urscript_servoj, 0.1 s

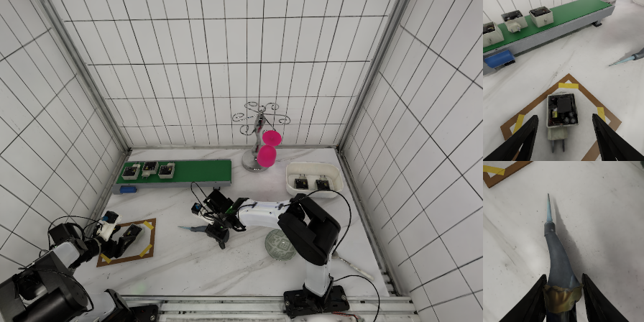R joints 48 104 62 -20 -7 -12, 263 23 51, 22 44 -87, 88 -47 -1, 50. L joints 38 77 30 -22 47 62, 264 349 69, 64 -45 -63, -57 -82 0, 78. Camera -135 -68 860, 67 -4 -74, -9 -100 -2
servoj([0.8368, 1.8160, 1.0821, -0.3535, -0.1307, -0.2009]) # right
rq_move(118) # right
servoj([0.6640, 1.3377, 0.5175, -0.3807, 0.8284, 1.0869]) # left
rq_move(43) # left

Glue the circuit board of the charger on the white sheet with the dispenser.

servoj([0.8257, 1.8545, 1.0264, -0.1523, -0.1891, -0.2477]) # right
rq_move(173) # right
servoj([0.4756, 1.3464, 0.6395, -0.4860, 0.5277, 0.8859]) # left
